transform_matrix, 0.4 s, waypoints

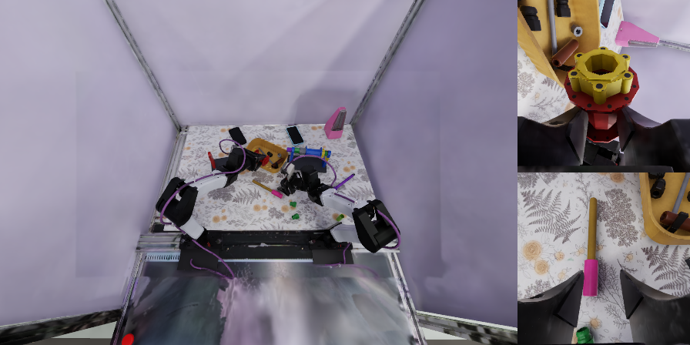R 263 -83 93, 44 76 -48, 86 -51 -2, 46. L 374 12 164, 73 -53 -43, 35 -25 90, 34. Camera -174 11 958, 51 2 -86, 1 -100 -2
right matrix: 0.258 0.861 0.438 0.263 0.401 -0.508 0.763 -0.083 0.879 -0.021 -0.476 0.093; gripper: 0.046
left matrix: 0.585 0.351 0.731 0.374 0.811 -0.255 -0.527 0.012 0.001 0.901 -0.434 0.164; gripper: 0.034

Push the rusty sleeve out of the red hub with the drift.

right matrix: 0.211 0.848 0.485 0.249 0.342 -0.529 0.777 -0.069 0.916 0.002 -0.402 0.065
left matrix: 0.584 0.352 0.731 0.372 0.812 -0.257 -0.524 0.010 0.003 0.900 -0.436 0.164; gripper: 0.000
